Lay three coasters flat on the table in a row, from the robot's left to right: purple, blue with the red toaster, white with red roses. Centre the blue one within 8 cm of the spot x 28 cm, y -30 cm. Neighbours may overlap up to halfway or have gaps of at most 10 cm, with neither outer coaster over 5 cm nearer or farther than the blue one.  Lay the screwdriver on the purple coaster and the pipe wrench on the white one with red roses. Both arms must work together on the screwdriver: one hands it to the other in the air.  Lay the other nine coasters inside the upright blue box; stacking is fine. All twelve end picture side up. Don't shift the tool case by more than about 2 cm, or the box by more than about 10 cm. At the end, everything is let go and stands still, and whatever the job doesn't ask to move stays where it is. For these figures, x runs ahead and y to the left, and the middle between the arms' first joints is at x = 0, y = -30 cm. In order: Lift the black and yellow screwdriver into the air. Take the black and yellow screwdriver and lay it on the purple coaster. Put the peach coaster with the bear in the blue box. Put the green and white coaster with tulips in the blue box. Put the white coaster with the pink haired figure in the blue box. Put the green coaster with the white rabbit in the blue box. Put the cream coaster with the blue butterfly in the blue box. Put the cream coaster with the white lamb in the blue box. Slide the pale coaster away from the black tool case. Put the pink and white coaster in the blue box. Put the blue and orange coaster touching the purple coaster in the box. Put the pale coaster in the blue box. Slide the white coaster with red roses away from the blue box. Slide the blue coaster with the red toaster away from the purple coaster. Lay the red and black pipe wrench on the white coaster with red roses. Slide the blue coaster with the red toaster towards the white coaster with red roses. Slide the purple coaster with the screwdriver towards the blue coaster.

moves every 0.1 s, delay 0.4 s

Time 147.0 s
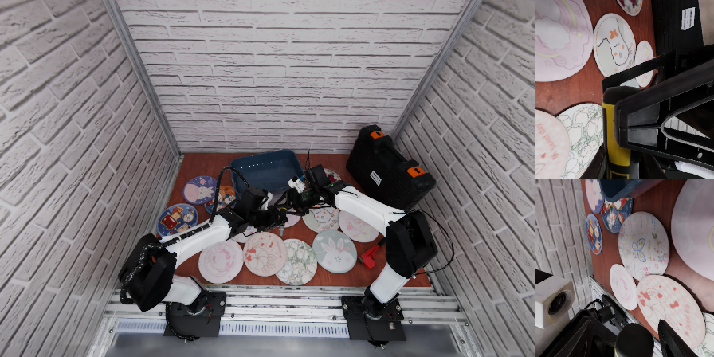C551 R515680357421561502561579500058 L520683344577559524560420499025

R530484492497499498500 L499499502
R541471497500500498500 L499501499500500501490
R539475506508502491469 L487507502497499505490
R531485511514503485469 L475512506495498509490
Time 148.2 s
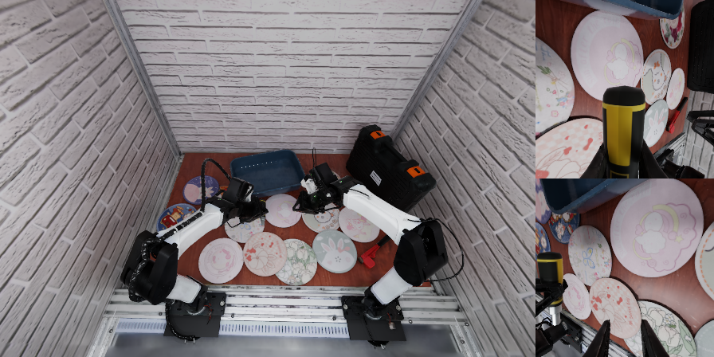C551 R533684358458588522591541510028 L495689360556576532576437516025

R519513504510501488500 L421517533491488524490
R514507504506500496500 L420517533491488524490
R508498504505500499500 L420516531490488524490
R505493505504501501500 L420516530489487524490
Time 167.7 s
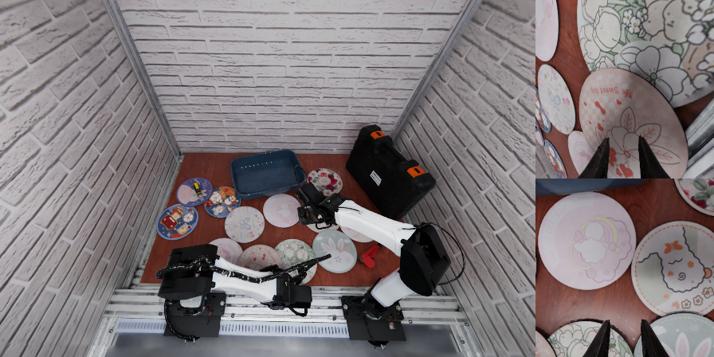C551 R543693356493590542599500517028 L507712302495577563517563424028

L518494497503504495500
L518494498502503495500
L517494497502503495500
L517495497502503495500
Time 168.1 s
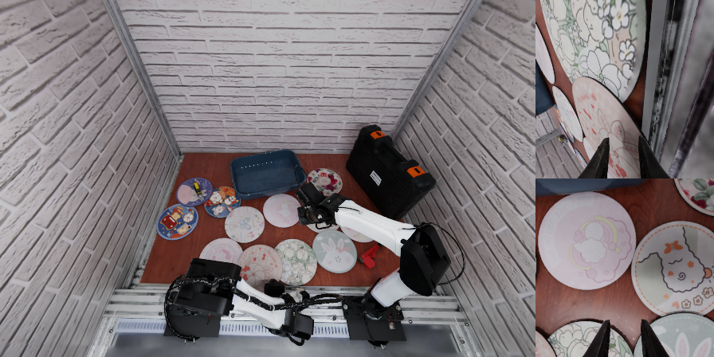C551 R543693356493590542599500517028 L509715297496573569499569427028

L515496497502503496500
L511498498501502497500
L505499499
L502500500
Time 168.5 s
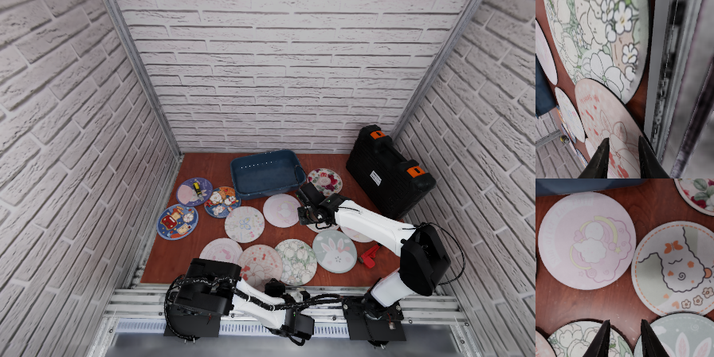C551 R543693356493590542599500517028 L510714297498572569499569428028

hold
hold
hold
hold
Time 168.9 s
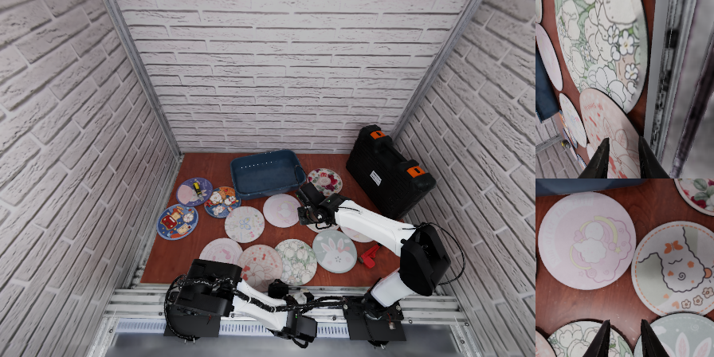C551 R543693356493590542599500517028 L513714297501571570500570429028

L507500500
L515501500
L516509499499500499500
L512517498499500498500
L500520501
L493520503
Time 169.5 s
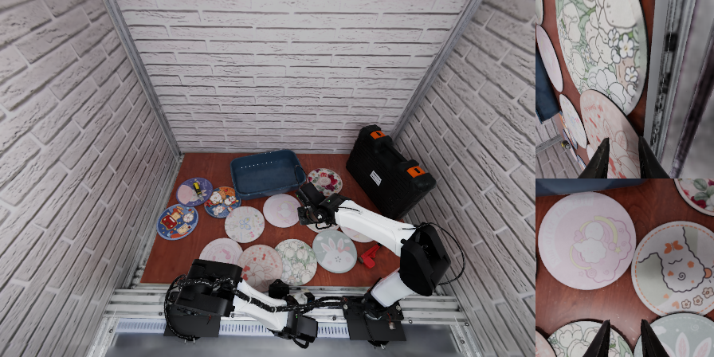C551 R543693356493590542599500517028 L515714296502571570500570429028

L476516504500499501500
L464513503
L456510502
L455509500495497500500
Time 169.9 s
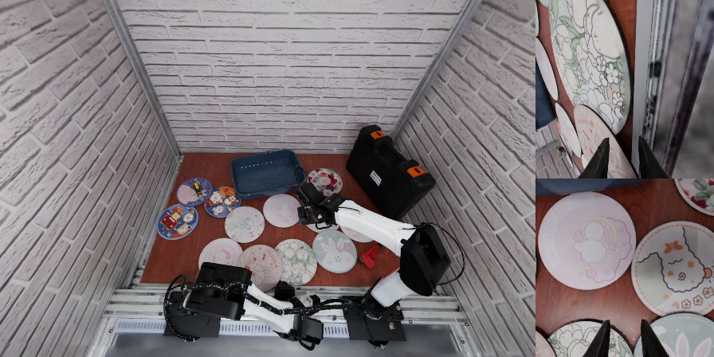C551 R543693356493590542599500517028 L518718296504572570501570428028

L459508497494498499500
L461509498494498499500
L461509500495498500500
L461509503496497502500
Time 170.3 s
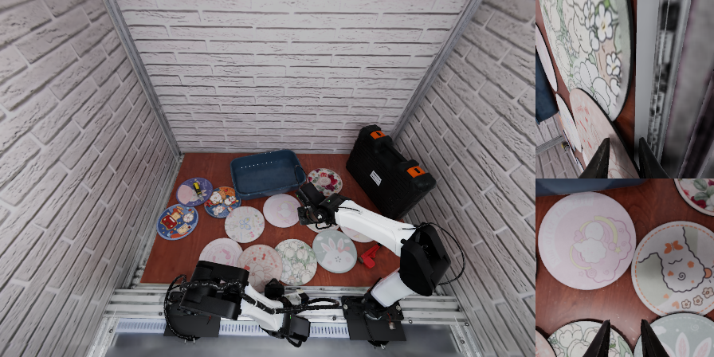C551 R543693356493590542599500517028 L507720299502568573498573432027

L464506503498496506491
L466503502500496509491
L469490503505496510477
L470477504510496510480
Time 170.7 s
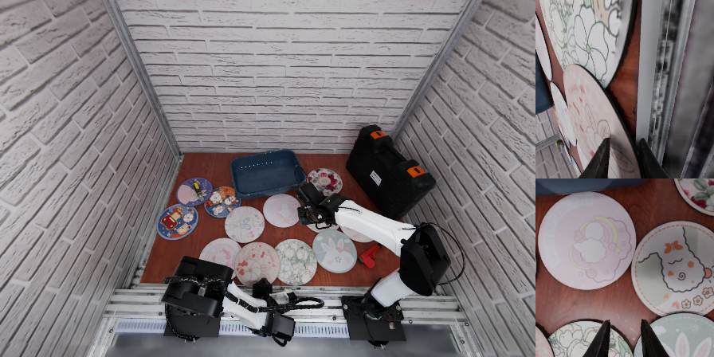C551 R543693356493590542599500517028 L499720299507568573501573431027

L473464507515497509482
L477456509518496508485
L484451509517497504489
L489447510516498502492
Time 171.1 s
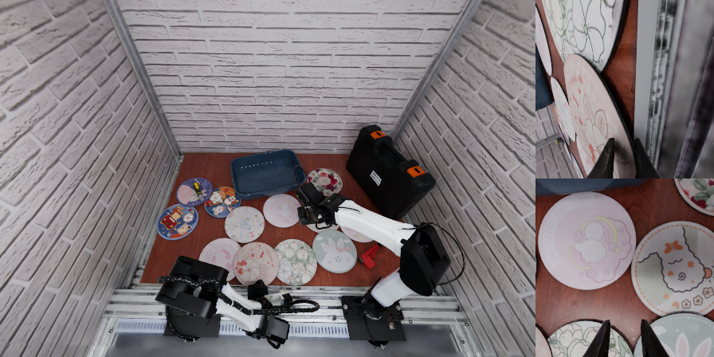C551 R543693356493590542599500517028 L496718299506565576499576435015

L493446519514498500495
L496445527512498499500
L497444537512498498500
L497447543512498499500
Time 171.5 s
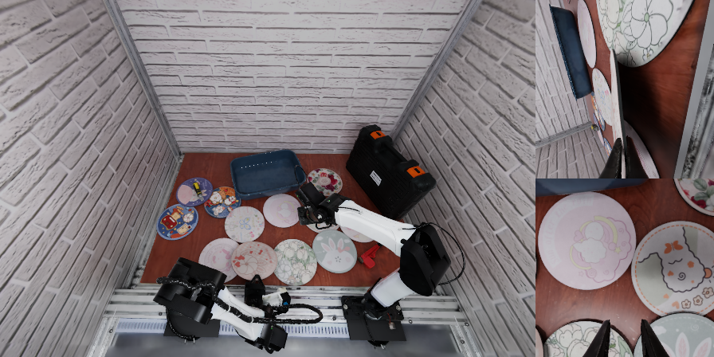C551 R543693356493590542599500517028 L494703302505547588494588454003

L494460536508499502498
L493472526505499502498
L496484514503501503498
L497492507502501502498
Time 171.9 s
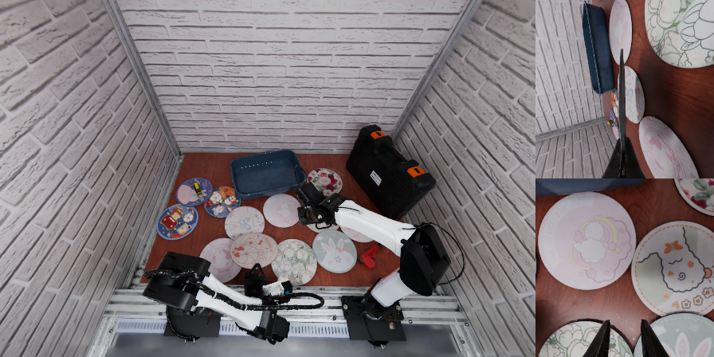C551 R543693356493590542599500517028 L494689311503539592501592461002

L498495504
L497496503
L497495503
L496495503
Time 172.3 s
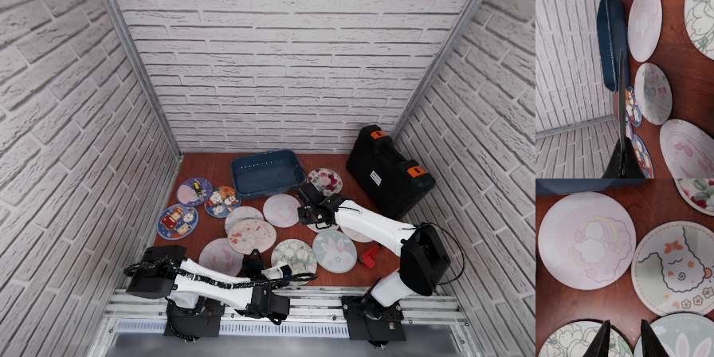C551 R543693356493590542599500517028 L494683316502537593500593463002

L496496503
L497498502
L498500501
L498502501
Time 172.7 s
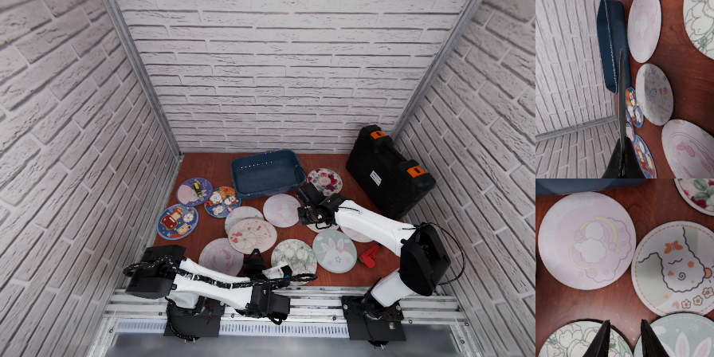C551 R543693356493590542599500517028 L494683317502536593499593464002

L499501500
hold
hold
hold
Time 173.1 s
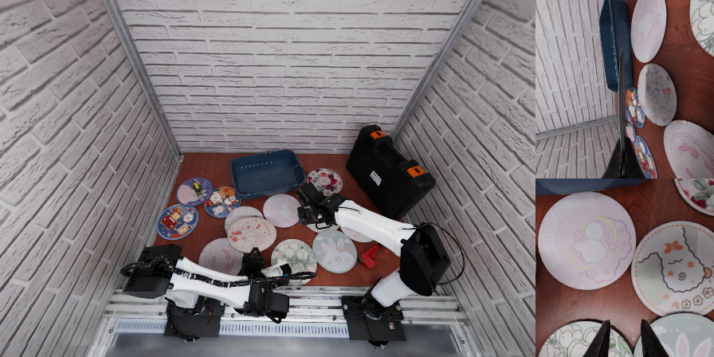C551 R543693356493590542599500517028 L493682317502535594500594465002

L509499508501503497498
L518497515501506495498
L518494522502507494498
L520490524502509494498
L520489525502510496498
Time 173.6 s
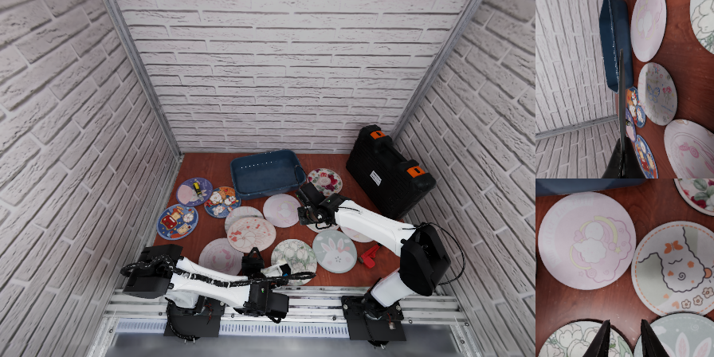C551 R543693356493590542599500517028 L493682318502535594499594465002

L520488526502511497498
L523489525501513497498
L525489524501515497498
L529487528502519495498
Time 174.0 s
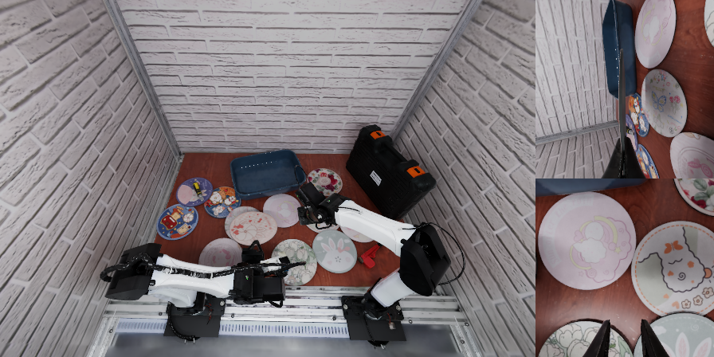C551 R543693356493590542599500517028 L493681326506533594501594466002

L533484533503522494498
L534481544505525493498
L536477551507528493498
L534483563506527495498
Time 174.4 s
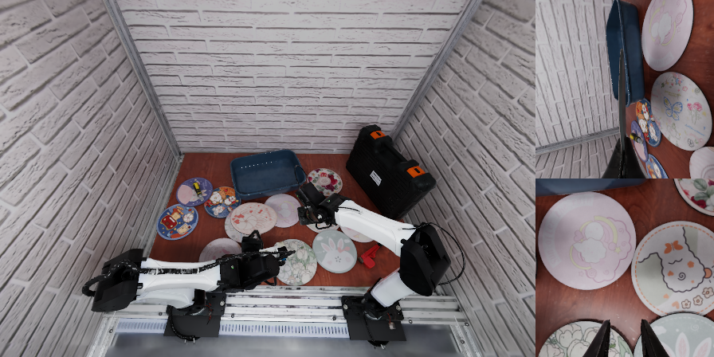C551 R543693356493590542599500517028 L493681335511533594497594467002

L533488570505526497498
R500499501501501500500 L533489577503523497498
R500498502502502500500 L535482582504521494498
R497504500503507501540 L534480583504520493498
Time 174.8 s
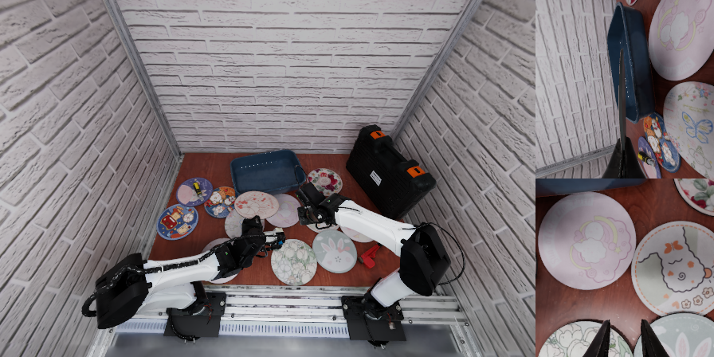C551 R543693356493590542599500517028 L493682353519535592492594466002

R494509499505513502540 L530485582503519495498
R484527488505520502523 L526494577500516496498
R475542477505524503500 L523503571497514498498
R474550473503522503500 L522520552491511501498
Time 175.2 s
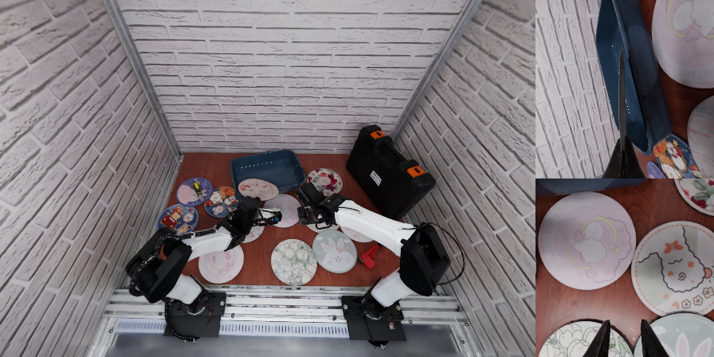C551 R543693357493590543599500515047 L494688380524542587485591460002

R478549477503520503500 L520534536485509503498
R488533490503515503500 L518541516479508505498
R494522497503509502500 L515543504476507506498
R499513501503505502500 L510535493473506507514
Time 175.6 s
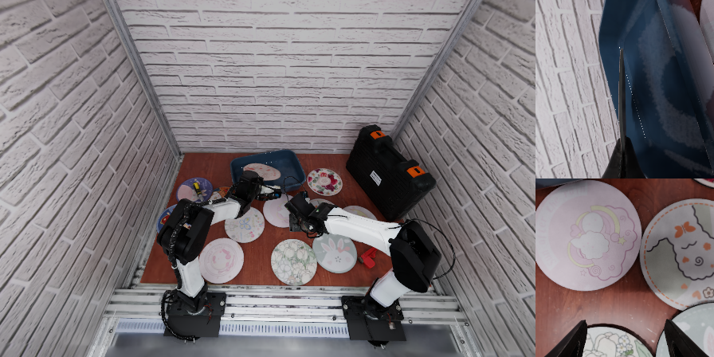C551 R536706349500590544600499501069 L496690405528547584483588456002

R500512502503503500500 L504541481468506509508
R502512500502502499500 L502537477468505508516
R502512500 L504519482474505505509
R503510499 L508488489488505498512
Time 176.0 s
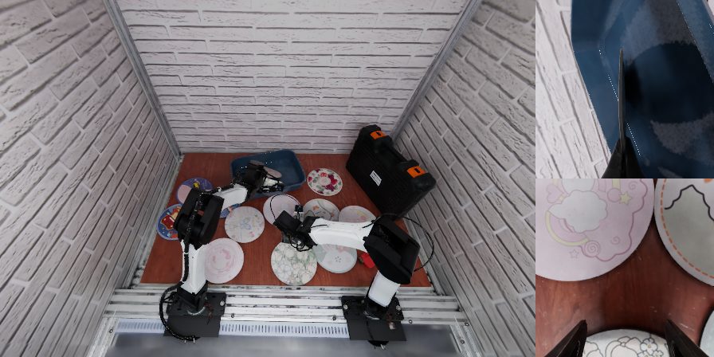C551 R533715346503590544600502490069 L499697411525562575476579443005

R502509500 L510466493500504493506
R503510499 L509464492504504492500
R504510498501501497500 L509458493507504491500
R505508498501501497500 L511465497506504491500
